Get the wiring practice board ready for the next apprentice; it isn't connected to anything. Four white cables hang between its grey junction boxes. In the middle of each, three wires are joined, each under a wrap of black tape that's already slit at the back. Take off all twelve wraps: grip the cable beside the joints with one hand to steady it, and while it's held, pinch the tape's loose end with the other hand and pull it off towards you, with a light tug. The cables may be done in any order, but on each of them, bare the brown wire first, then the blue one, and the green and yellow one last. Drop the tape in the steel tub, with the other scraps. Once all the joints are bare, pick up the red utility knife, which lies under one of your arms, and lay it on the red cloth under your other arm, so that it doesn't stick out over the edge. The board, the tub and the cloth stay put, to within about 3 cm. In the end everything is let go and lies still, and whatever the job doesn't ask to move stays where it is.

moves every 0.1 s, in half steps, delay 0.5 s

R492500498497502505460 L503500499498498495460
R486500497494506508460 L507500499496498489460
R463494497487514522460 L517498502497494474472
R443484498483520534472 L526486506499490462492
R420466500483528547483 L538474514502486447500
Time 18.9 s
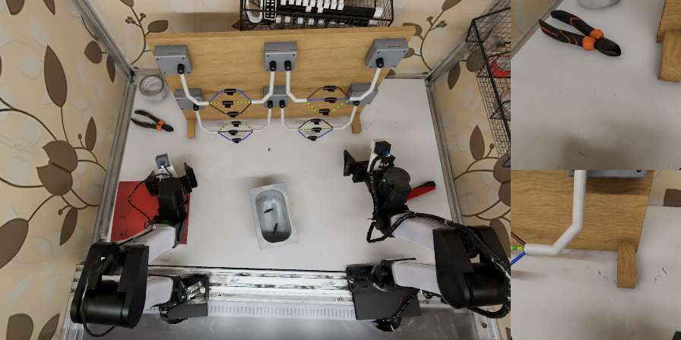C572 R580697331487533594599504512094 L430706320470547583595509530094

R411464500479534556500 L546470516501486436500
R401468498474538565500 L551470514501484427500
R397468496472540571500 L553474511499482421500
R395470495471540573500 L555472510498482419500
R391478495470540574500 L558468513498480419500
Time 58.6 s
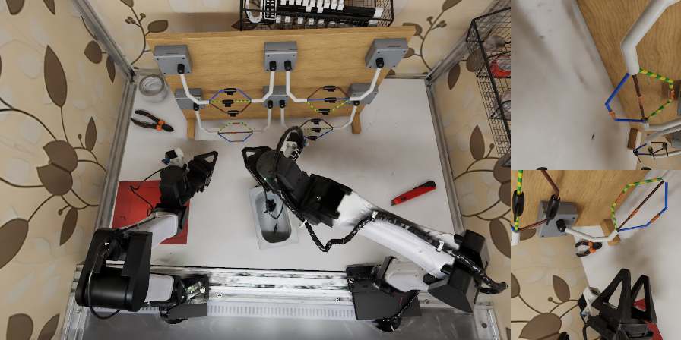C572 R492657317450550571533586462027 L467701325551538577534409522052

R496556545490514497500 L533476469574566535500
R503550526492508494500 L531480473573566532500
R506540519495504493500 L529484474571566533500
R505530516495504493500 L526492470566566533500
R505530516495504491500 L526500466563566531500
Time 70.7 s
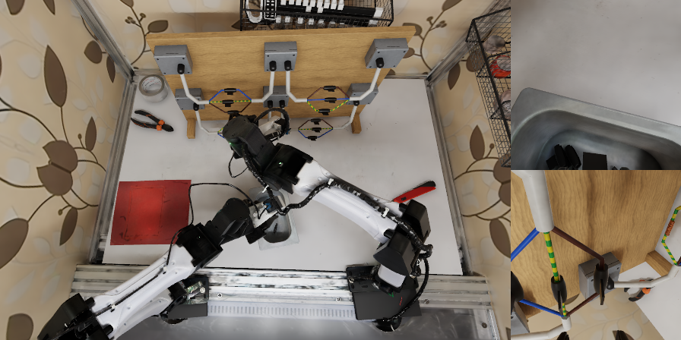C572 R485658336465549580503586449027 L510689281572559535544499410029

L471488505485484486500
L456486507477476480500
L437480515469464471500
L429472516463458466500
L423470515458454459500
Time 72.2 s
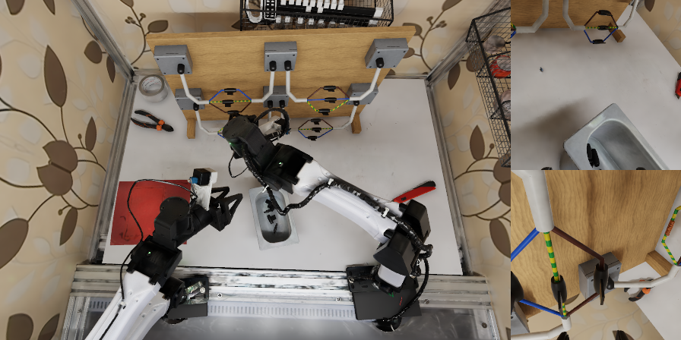C572 R485658336465549580503586449027 L482673292566541563573446459047

L455452578462442450500
L456450585462440450500
L455450587464438451500
L454456589461436452500
L454460589460436454500
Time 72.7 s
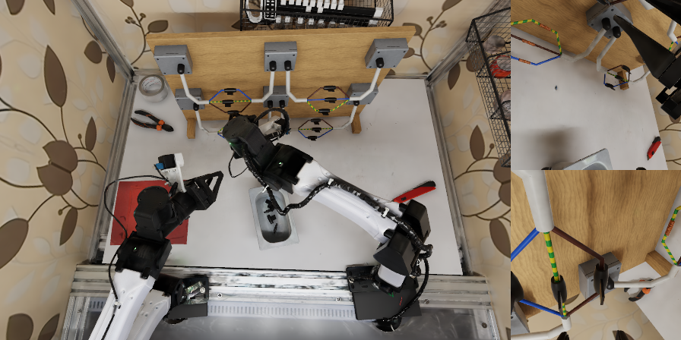C572 R485658336465549580503586449027 L472664303555538574560420496047

L458470589462440455500
L462478590463442457500
L472496584469454464500
L479508579476464472500
L486522555481478484500
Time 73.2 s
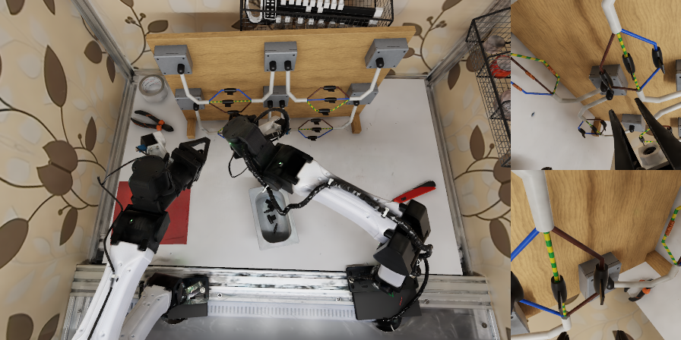C572 R485658336465549580503586449027 L467653320539541582530410531047

L490528538488486492500
L489518521493492496500
L490508515496494498500
L489504513
L489504513
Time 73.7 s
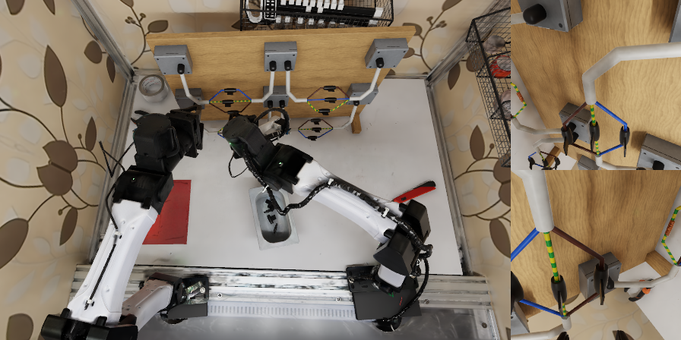C572 R485658336465549580503586449027 L465650336528547584501413549047

L491504513
L489504513
L492502512
L492498507
L496494504
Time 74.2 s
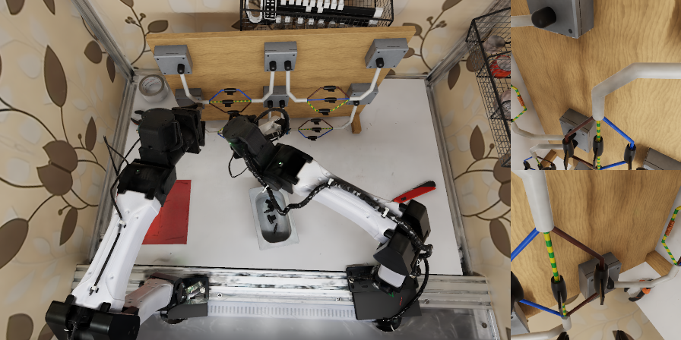C572 R485658336465549580503586449027 L465651337527549583499414551047

L499496502
hold
hold
hold
hold
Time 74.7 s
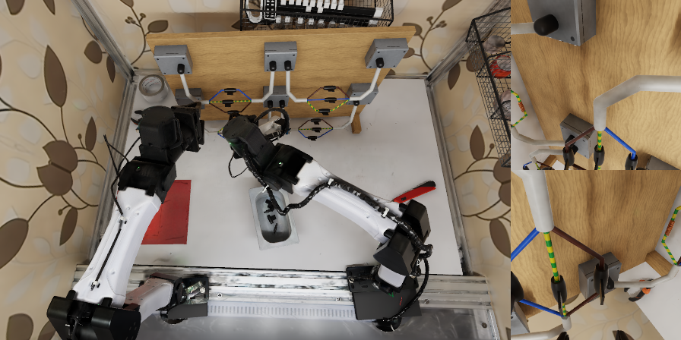C572 R485658336465549580503586449027 L464652339526549583498414552047

L502506510
L504508520
L507516535502500501500
L510516547
R498504504 L511516550
R498508508 L514512549507500499500
R494514517 L511504537507500499500
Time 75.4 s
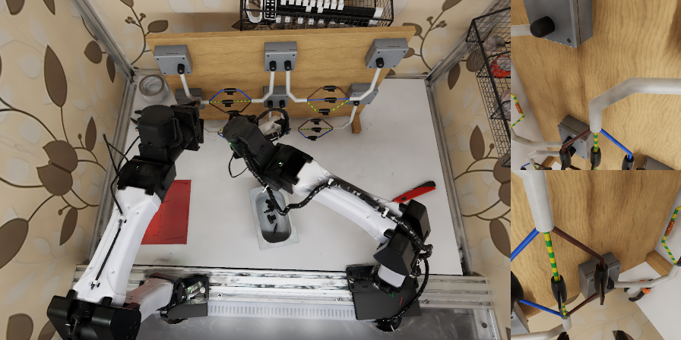C572 R485658336465549580503586449027 L464653340525550583498415552047

R491520527502498501500 L511498528507500499500
R490520533 L510492516505502498500
R489518535 L507490508
R488510528 L506490505
R487504522 L507492504
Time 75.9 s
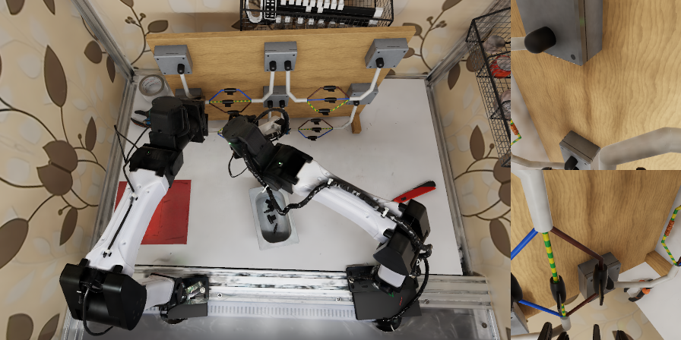C572 R485658336465549580503586449027 L465660348525552582499416554047

R489498513 L507492504503502499460
R492494507501498503500 L507494504503502499460
R496494504 L508494502503502499476
R496496504 L506500501501502498491
R496500503 L504500502500502500491
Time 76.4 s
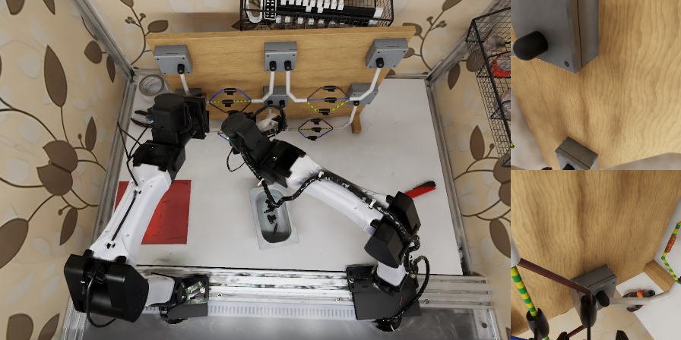C572 R484664342466549580503586449027 L465660350524551582498415553047

R498502504 L502500501501500498491
hold
hold
hold
hold
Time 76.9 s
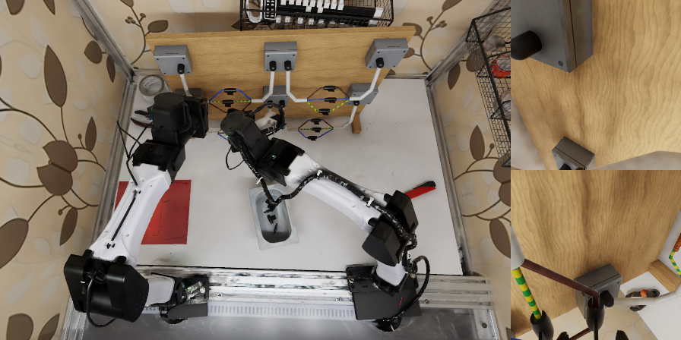C572 R483663343466548581503586449027 L465659350524550583498415552010

hold
hold
R498502499500500500473
R500500500500500500473
R500500500500500500491
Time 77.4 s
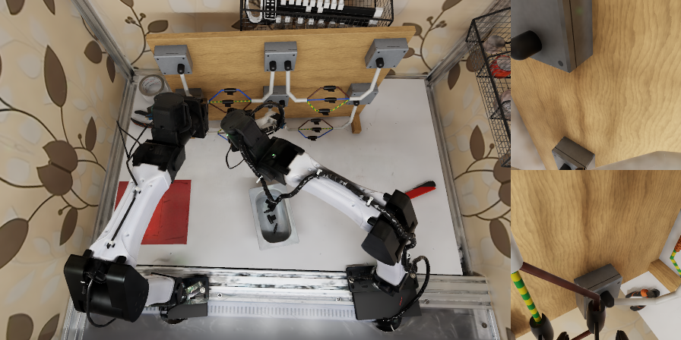C572 R483663343465549580502586449027 L465659350524550583498415552010

hold
R496496496499490506500
R492494494500480513500
R494492490500470518500
R495490484500462522500
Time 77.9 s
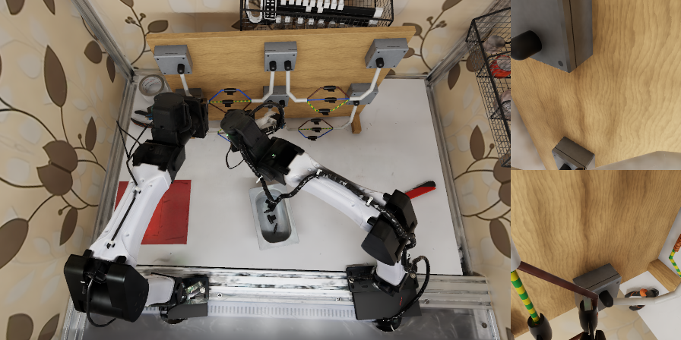C572 R483663343465549580503586449001 L465659350524550583498415552010

R498476454498466517500
R501464427498474508500
R514468382498480495500
R532470342495484484500
R549506321494480477500
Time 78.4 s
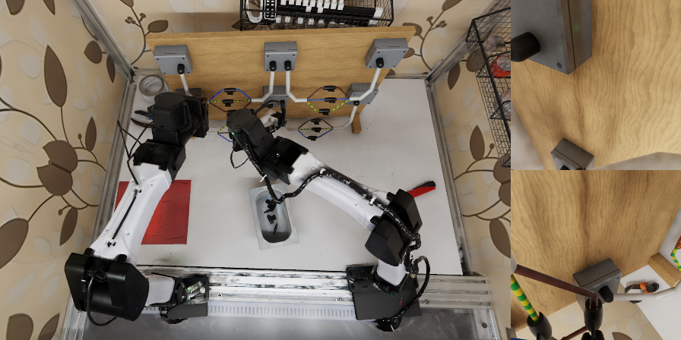C572 R483663343456547577502586449001 L465659351524550583498414552010

R564538344498482477500
R588580376498488472500
R596592396500492469500
R591578398503490472500
R584564390505488476500
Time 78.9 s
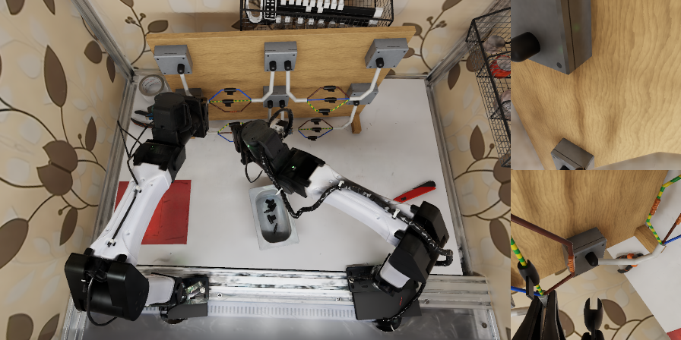C572 R484660324445548568510585448001 L465659351524550583498414552010

R578554400505488480500
R574552414507490481500
R558538437504494487500
R544524452505496489500
R528506476504500496500
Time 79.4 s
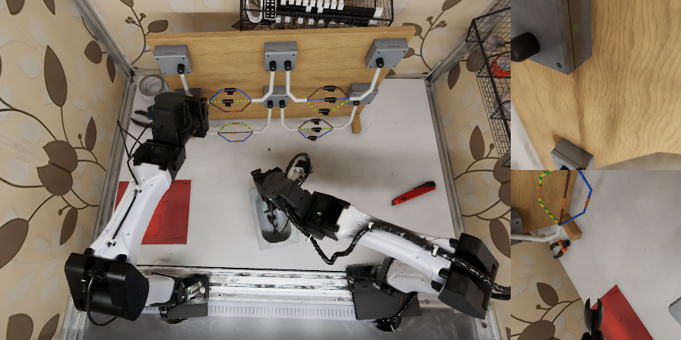C572 R502680300450563560533578446001 L465659351524550583498414552010

R522502487504502496500
R521502495504504497500
R521502495504504497500
R519502494
R519502494
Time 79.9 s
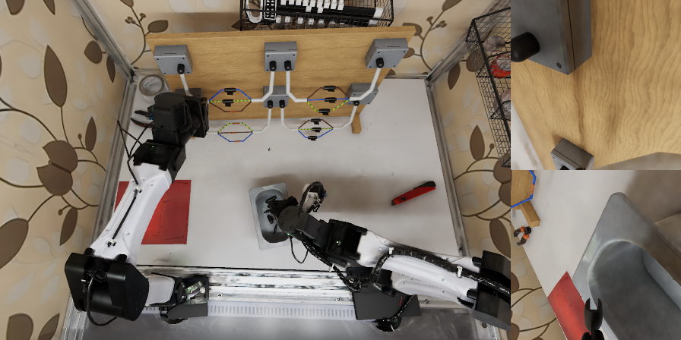C572 R510687287450566556543575450001 L465659351524550583498414552010

R514500494
R510500498
R505502498
R503504499
hold
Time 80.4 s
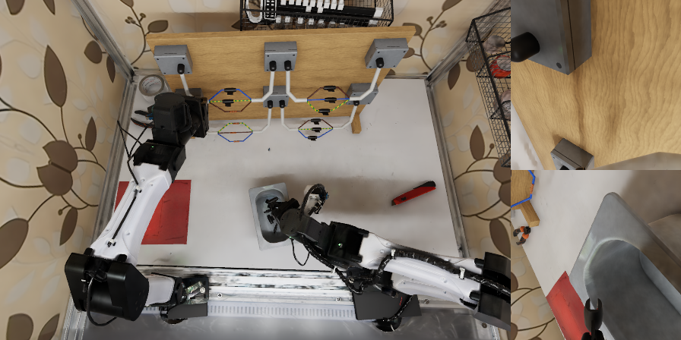C572 R511687286451566557543575450001 L465659351524550583498414552010

hold
hold
hold
R500500500500500500527
R500498500500500500527
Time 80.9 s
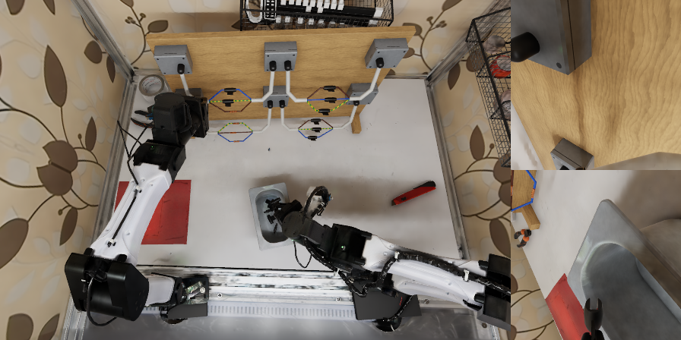C572 R512687286452565558543576451001 L465659351524550583498414552010

R496492507500500500518
R492482516501502503500
R480460539502508505500
R466438559504510511500
R456416588505516513500
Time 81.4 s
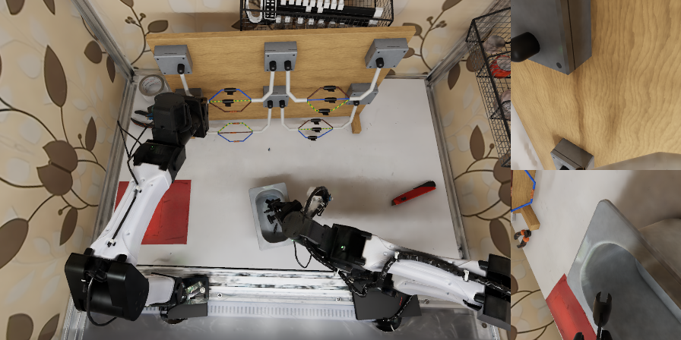C572 R512687286452566558543576450027 L465659351524550583498414552010

R454410598505520513500
R452408606503522513500
R450406609503522513500
R455410614503524513500
R458412616502526510500
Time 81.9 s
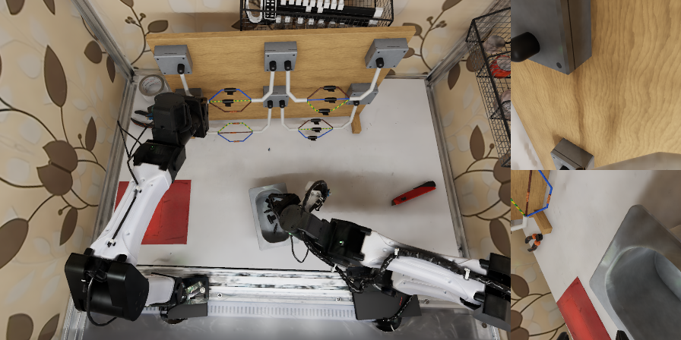C572 R509679293452562562537578450027 L465659351524550583498414552010

R461416615502526510500
R463416615502526510500
R465432610501524507500
R466446608499524506500
R469480594496518503500
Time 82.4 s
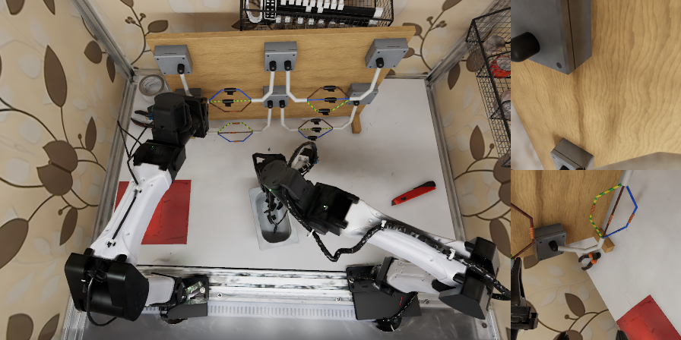C572 R498658315456554572520584449027 L465659351524550583498414552010

R473508585496512500500
R483534561495508497500
R489540546496504496500
R495532529
R496516522
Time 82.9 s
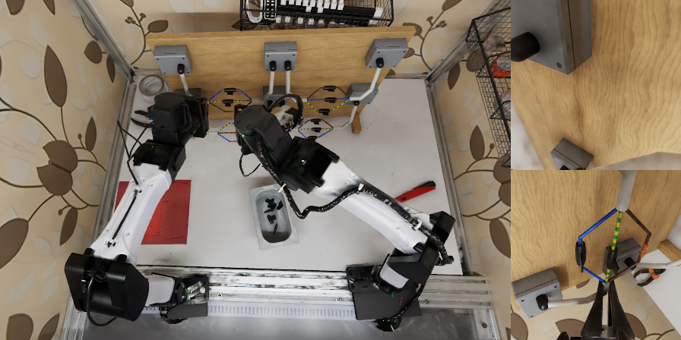C572 R488639336461546580503587451027 L465659351524550583498414552010

R497508519
R497506519
R496506518
R496506518
R493512523
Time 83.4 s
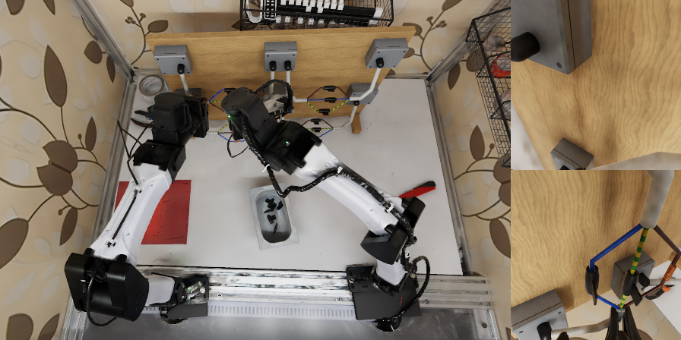C572 R486644342465549580503586449027 L465659351524550583498414552010

R488516525
R482518527
R480516528
R482514522
R487514518
R491508509
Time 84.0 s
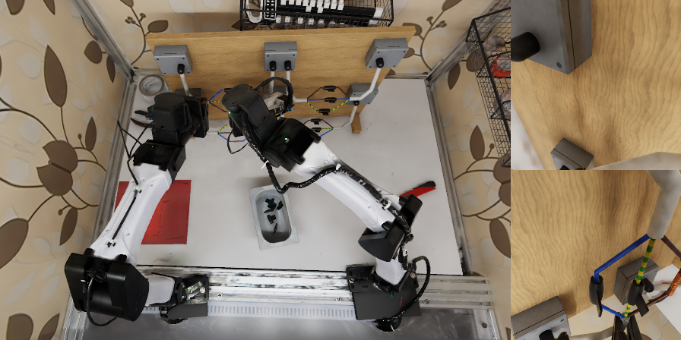C572 R486645346466549581502586449027 L465659351524550583498414552010

R492504503
R491498500
R491498500
R491498500
R493498501
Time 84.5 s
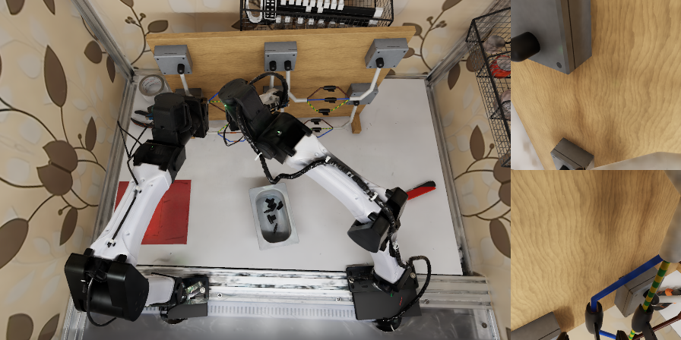C572 R484648350467549580502586448027 L465659351524550583498414552010

R493500501
R495500502
R496500500
hold
hold
hold
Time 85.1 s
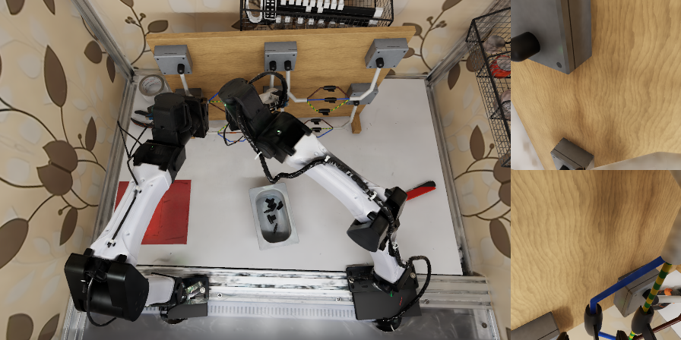C572 R483648350466549580503586448027 L465659351524550583498414552010

hold
hold
R500498500498500499473
R497496501498500499473
R497498501498500499491
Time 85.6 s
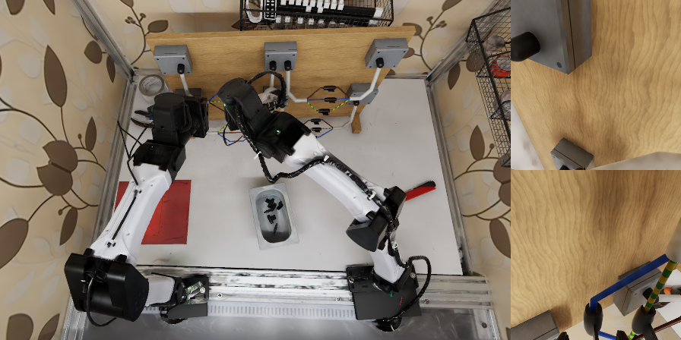C572 R483648350465549580503586449027 L465659351524550583498414552010

R496502503 L502502505
R492502503498494513500 L503504508
R487500498496484521500 L503504508
R494514490493474519500 L501504507
R501494480495466520500 L501504507
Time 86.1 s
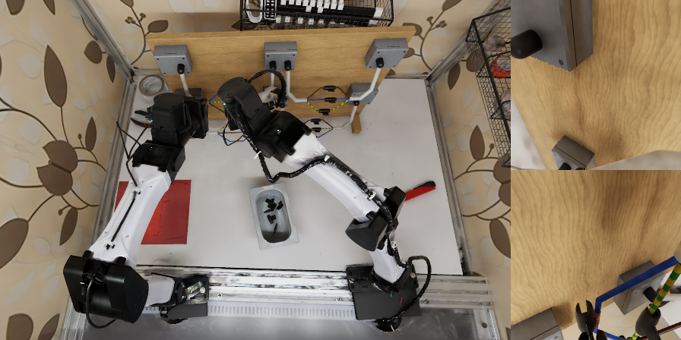C572 R483647350465549579507586449004 L465658350525550583498415552010

R507482450494470513500 L501504507
R511470419494478504500 L501502507
R523476377493484492500 L501504507
R535484339491486482500 L501502507
R542532325489482477500 L501502507
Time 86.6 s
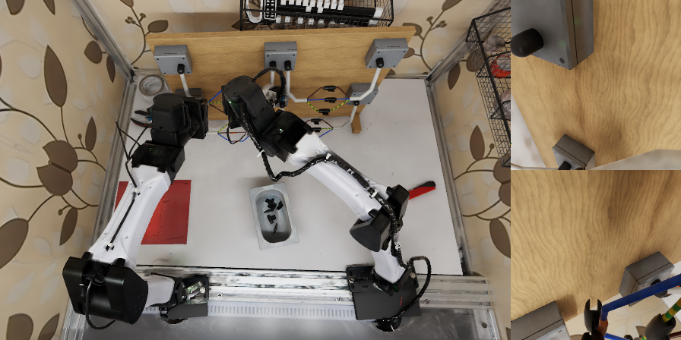C572 R481647351453544576501587451001 L465658350525550583498415552010

R551564351496484480500 L501502507
R571590383500490478500 L501502507
R577590404504494479500 L501502507
R571572406506494483500 L501502507
R564562398509490487500 L501502507
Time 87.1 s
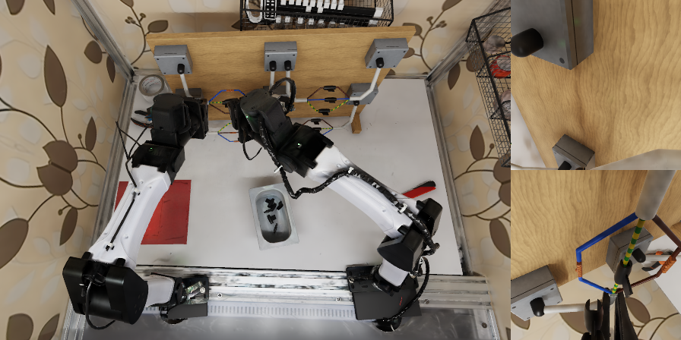C572 R484646331445547569509585448001 L465658350525550583498415552010

R565562401509492487500 L501502507
R568570404509492487500 L501502507
R562568415507494486500 L501502507
R558562424506496487500 L501502507
R543536445506498492500 L501502507
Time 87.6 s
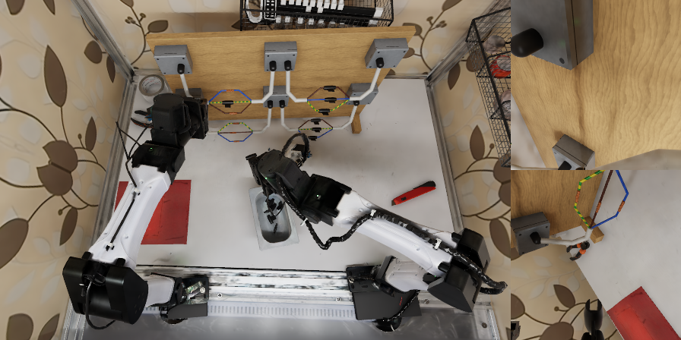C572 R499671307449561560530578445001 L465658350525550583498415552010

R531520460506498496500 L501502507
R521502481506502501500 L501502507
R514494494505504503500 L501502507
R512490499504506502500 L501502507
R512490499504506502500 L501502507
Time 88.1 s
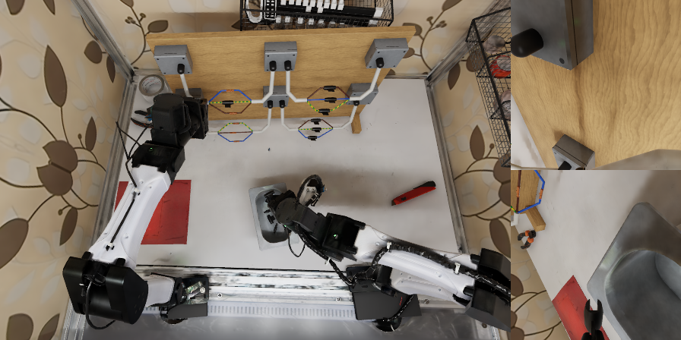C572 R510687288452567556544574449001 L465658350525550583498415552010

R512492499504506502500 L501502507
R512492499504506502500 L501502507
R512494499 L501502507
R509500500 L501502507
R507502499 L501502507
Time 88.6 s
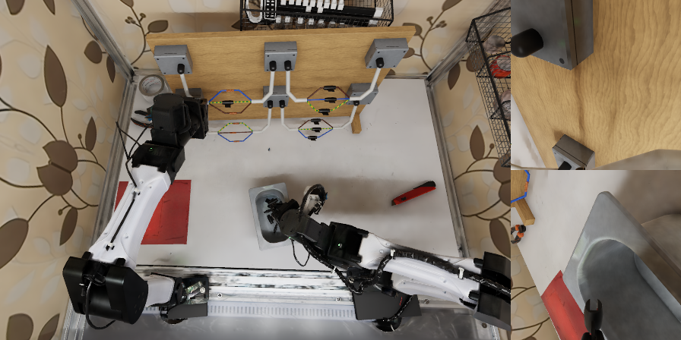C572 R511689286451567556545574450001 L465658350525550583498415552010

R505506498 L501502507
R503504499 L501502507
L501502507
L501502507
L501502507
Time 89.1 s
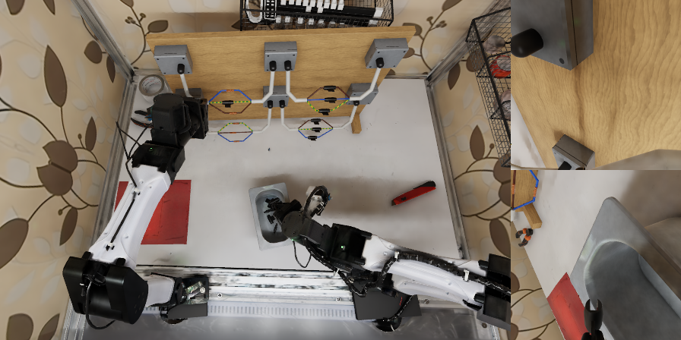C572 R512687286452565559543576451001 L465658350525550583498415552010

R501500498498498499527 L501502507
R500500500500498500527 L501502507
R494490508499500502518 L501502507
R487482518501502503500 L501502507
R472458542503508508500 L501502507
R455436567503514513500 L501502507
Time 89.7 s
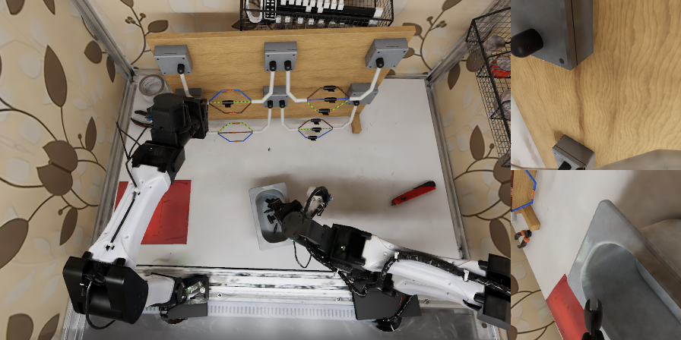C572 R512687286452566559543576450009 L465658350525550583498415552010

R441416596505520516500 L501502507
R437410609505524516500 L502502505
R437406618505528516500 L502502505
R439408624504530515500 L501502507
R440410625505532513500 L502502505
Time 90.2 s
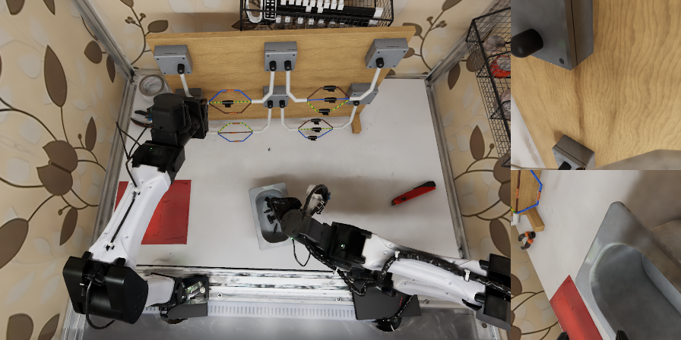C572 R510683290452563561539577450027 L465658350525550583498415552010

R445414624503532513500 L502502505
R447428621501530512500 L501502507
R450440618502528510500 L502502505
R459476605499522506500 L502502505
R464504591496516503500 L502502505
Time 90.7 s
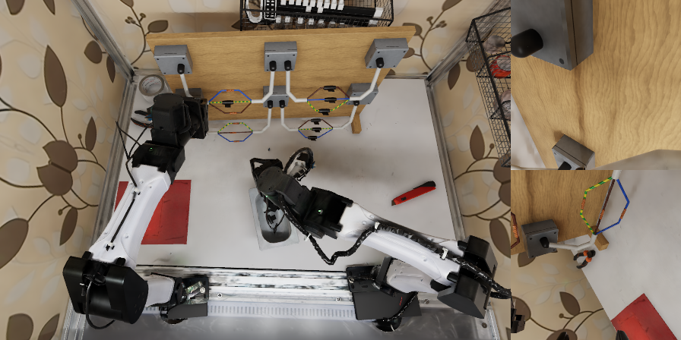C572 R495661313456554572520584449027 L465658350525550583498415552010

R477530564495510497500 L501502507
R483538547496506496500 L502502505
R493534528 L502502505
R495522520 L502502505
R496512516 L502502505
